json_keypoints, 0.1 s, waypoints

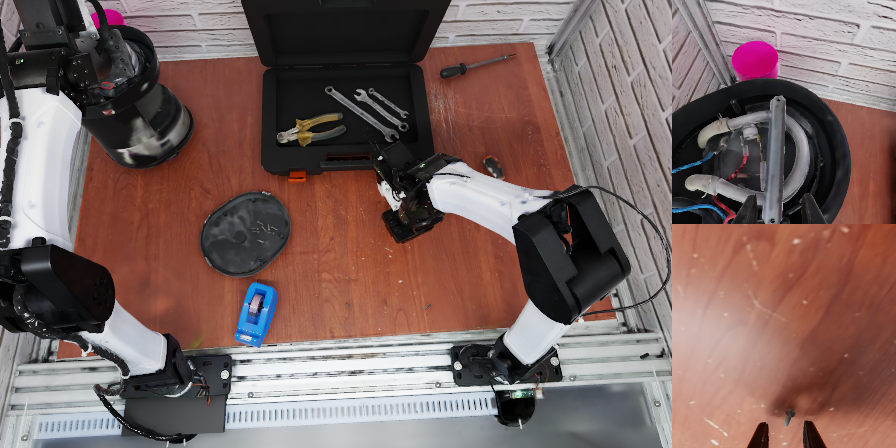R 268 -144 25, 0 1 -100, 42 -91 -1, 19. L 500 375 301, 74 20 -64, 26 -97 0, 24. Camera -21 19 856, 35 -2 -94, -4 -100 1
{"right": {"points": [268.0, -144.4, 144.8, 259.4, -125.9, 24.9, 275.8, -161.2, 24.6]}, "left": {"points": [411.0, 351.5, 378.5, 505.3, 353.8, 301.1, 493.9, 396.7, 301.3]}}

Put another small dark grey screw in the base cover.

{"right": {"points": [271.1, -144.3, 132.8, 260.6, -126.5, 12.9, 277.1, -162.1, 12.6]}, "left": {"points": [411.4, 350.3, 378.2, 505.5, 353.5, 300.7, 494.0, 395.9, 300.9]}}
